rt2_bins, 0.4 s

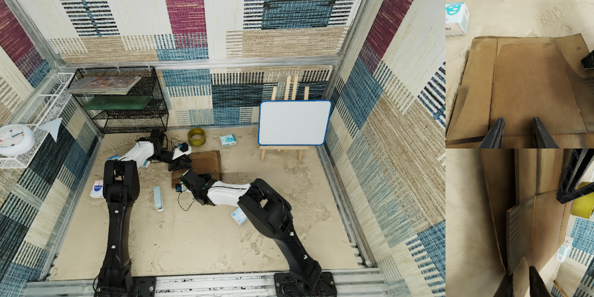R 402 43 30, 72 3 -69, 69 5 73, 19. L 498 121 25, 3 -82 -58, -100 -4 0, 28. Camera -108 -48 901, 62 1 -79, -2 -100 -3

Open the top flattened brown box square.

0 128 140 128 128 119 128 201 128 128 128 128 128 128 178
